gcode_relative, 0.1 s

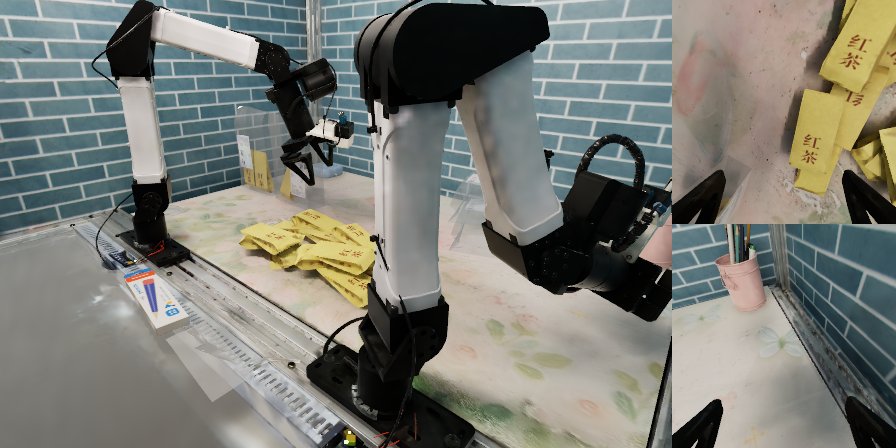R 347 -468 96, 89 -26 -37, -31 -95 -10, 92. L 310 111 147, 30 -22 -93, -93 -30 -22, 90. Camera -292 -502 377, 67 63 -39, 68 -73 0

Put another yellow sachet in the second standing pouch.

T2 G91 G1 X-2.2 Y-1.5 Z-10.4 A1.5 B1.5 C-1.5 S90.5
